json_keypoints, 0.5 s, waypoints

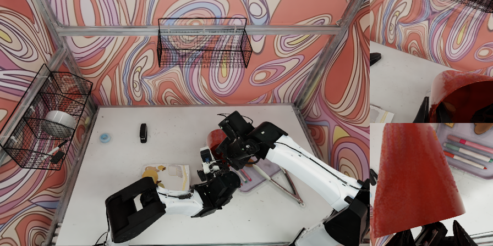R 286 -72 218, 32 21 -92, -59 -71 -37, 55. L 317 -17 193, 99 13 -9, 15 -95 28, 11. Camera -109 71 890, 64 0 -77, -1 -100 -1
{"right": {"points": [247.3, -98.0, 328.2, 308.5, -45.5, 231.7, 263.9, -99.3, 203.5]}, "left": {"points": [198.2, -32.5, 204.0, 318.9, -31.5, 197.2, 314.3, -2.5, 188.5]}}

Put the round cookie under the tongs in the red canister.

{"right": {"points": [225.7, -168.2, 377.8, 287.5, -115.5, 281.8, 243.0, -168.7, 253.3]}, "left": {"points": [198.4, -32.5, 203.3, 318.3, -26.7, 194.9, 315.4, -7.7, 189.2]}}
